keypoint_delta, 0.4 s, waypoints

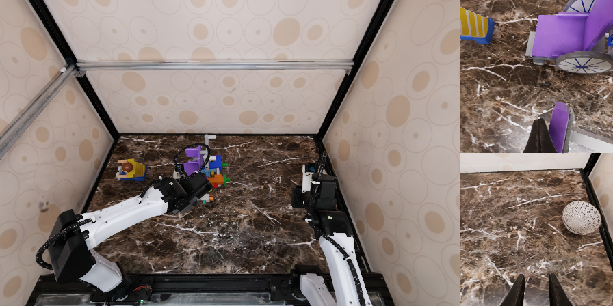R 259 678 389, 2 65 76, 100 1 -4, 27. L -178 726 392, -24 79 57, 97 14 21, 0. Camera 888, 1 77 64, 100 -1 0

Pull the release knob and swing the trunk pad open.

R500500500497502499506502499 L497505493487501493488499492
